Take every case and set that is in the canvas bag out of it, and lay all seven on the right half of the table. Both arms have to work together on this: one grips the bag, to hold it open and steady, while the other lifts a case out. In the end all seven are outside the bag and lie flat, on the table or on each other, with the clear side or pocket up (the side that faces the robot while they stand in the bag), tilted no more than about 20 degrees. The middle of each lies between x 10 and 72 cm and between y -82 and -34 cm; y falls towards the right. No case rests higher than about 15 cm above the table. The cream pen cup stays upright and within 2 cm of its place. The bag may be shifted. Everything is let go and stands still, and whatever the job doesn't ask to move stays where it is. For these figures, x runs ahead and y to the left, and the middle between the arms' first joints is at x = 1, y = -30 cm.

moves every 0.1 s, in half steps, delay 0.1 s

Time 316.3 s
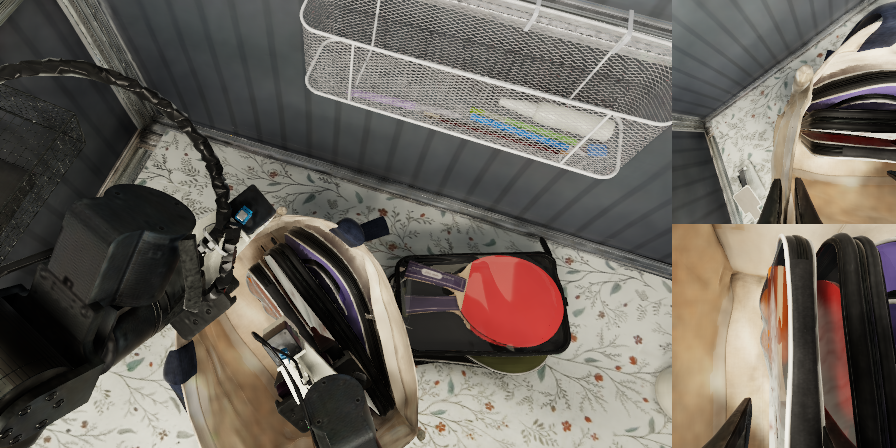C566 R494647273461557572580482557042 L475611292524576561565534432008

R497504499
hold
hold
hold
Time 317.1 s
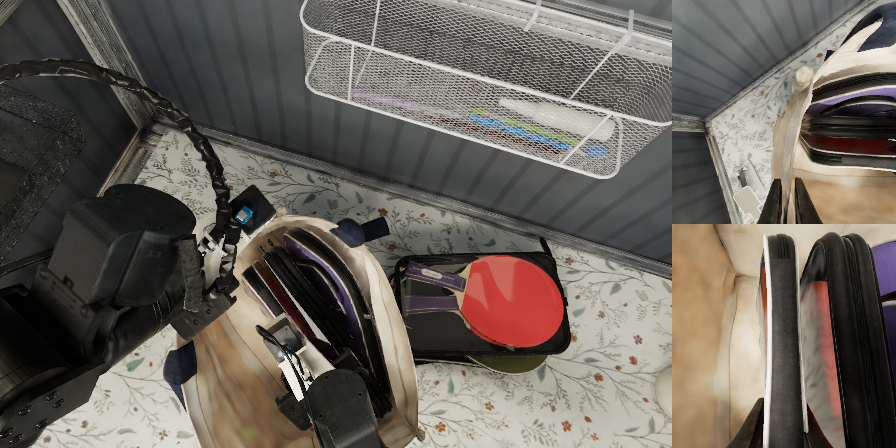C566 R493647273459557571580485558020 L475611292524576561565534432008

R502504499499502496480
R504504499499502496481
R504504499499502496481
R500488500495504504490
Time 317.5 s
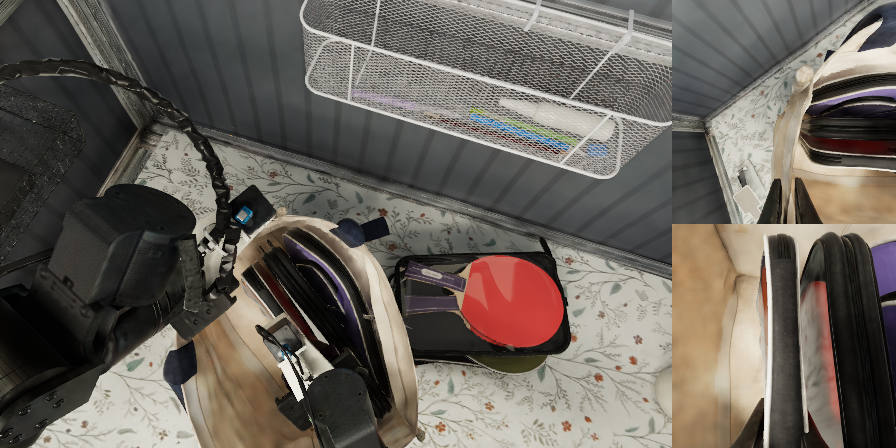C566 R493647273459558571580485559019 L475611292524576561565534432008

R496472501491508510490
R494456502487510517490
R494444502486512522490
R496428501486514528490
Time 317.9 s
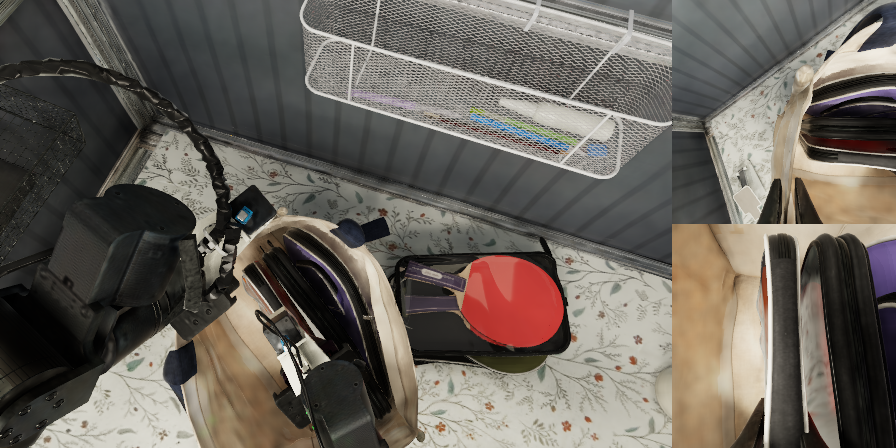C566 R493646274460562568582491557019 L475611292524576560565533431008

R499414503488514532490
R503396503491514537490 L498498505
R506384504493512542490 L498498507
R509374501495510546490 L498496507
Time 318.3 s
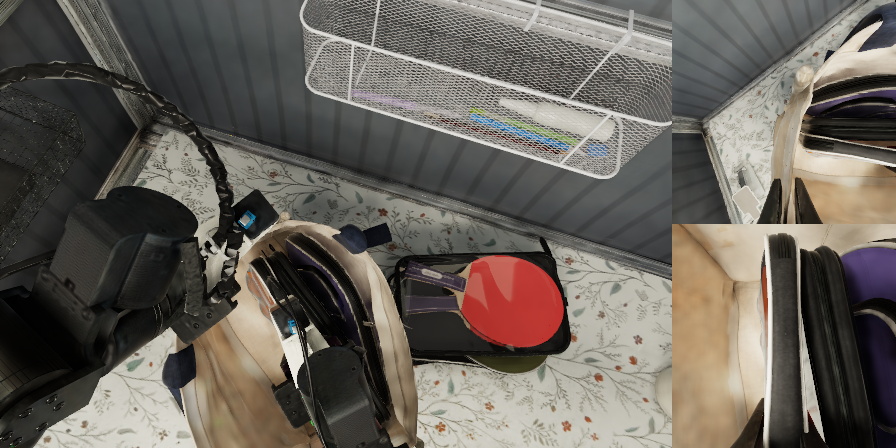C566 R493641273459566563586504551019 L475611291525577559564533430008

R516366503495510548490 L498498507
R522356501498506549490 L498498507
R527350497500504551490 L499498504
R533342497505500547490 L499498504
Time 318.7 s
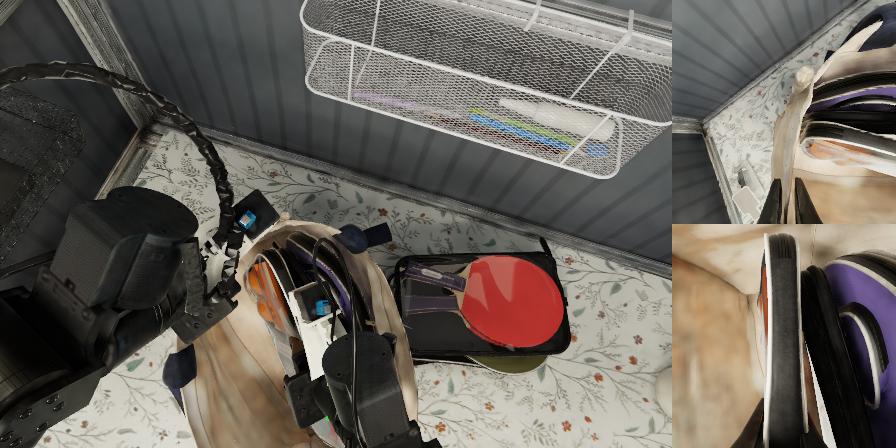C566 R495633272451566557585524546019 L475611291525576560564533431008

R528358501512500536490
R530346500516500535490
R534340501516498535490
R528356501519498530490 L499504498
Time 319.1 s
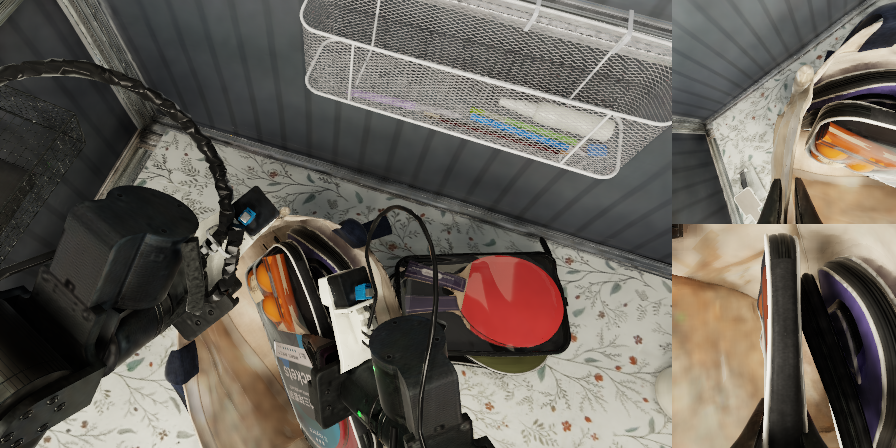C566 R499626271445564553583536543019 L475610292525575561565534432008

R532354502519496531490 L499504498
R535364499514492533490 L499504498
R543356496510488537490 L499504498
R558348502511488545490 L499504498
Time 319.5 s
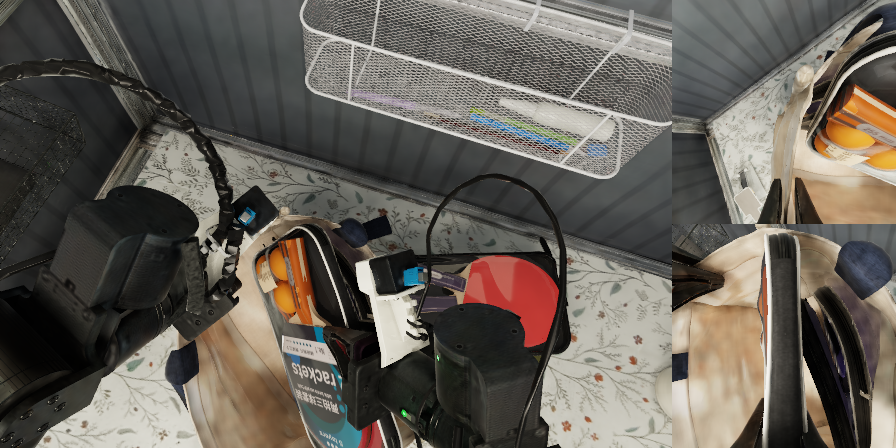C566 R507611272438558552578546542019 L475611292524575561565534432008

R563350500511486551490 L499504496
R546378497514488542490 L500504494
R521404495517490530490 L499502492
R500424494521492518490 L499502492
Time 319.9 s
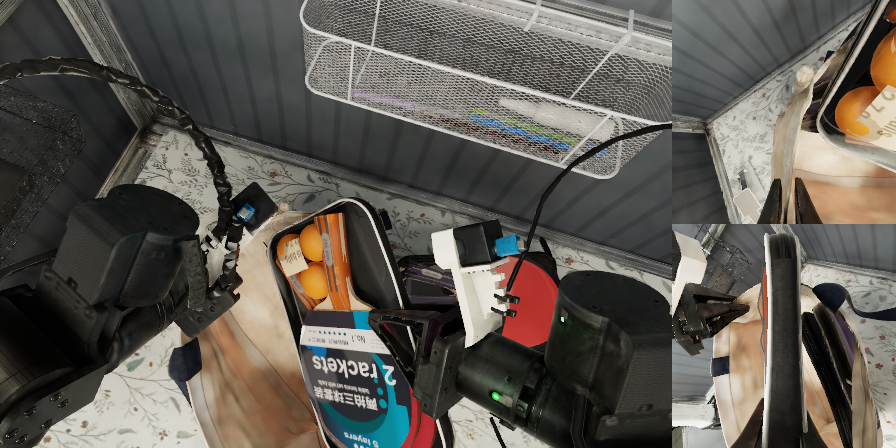C566 R517601273428550549569560540019 L475611293524575562566534433008

R492430496522492514490 L499502492
R492430494522492514490 L499502492
R492430494523492513490 L499502492
R491434492523492511490 L499502492
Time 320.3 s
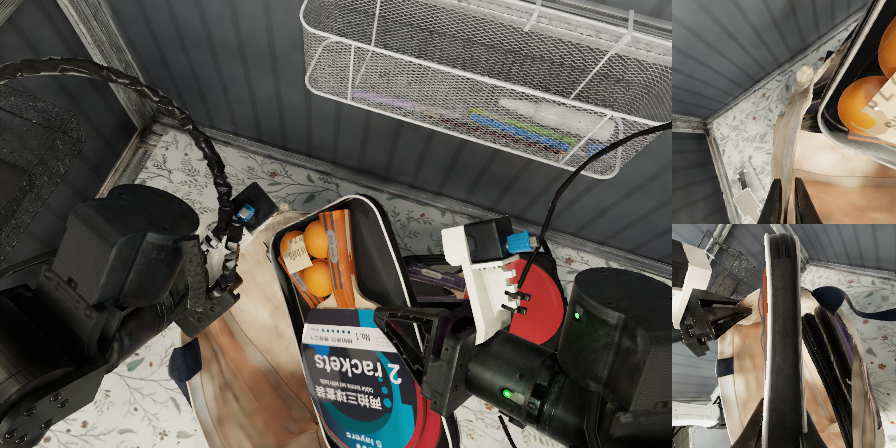C566 R516600273427548548567562541019 L475611293524575562566534433008

R494440496522494509490 L499502492
R498448494519496506490 L499502492
R502456493516498503490 L499502492
R504462494513500502490 L498502494
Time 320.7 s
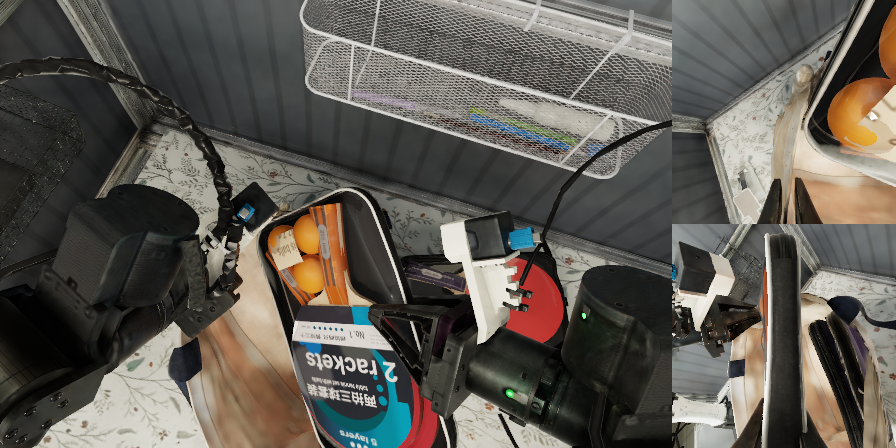C566 R515597273424544548564563545019 L475611293524575562566534433008

R502468495513500500490 L496502495
R501476496511500501490 L496502495
R500486500506500500490 L498502494
L498502494
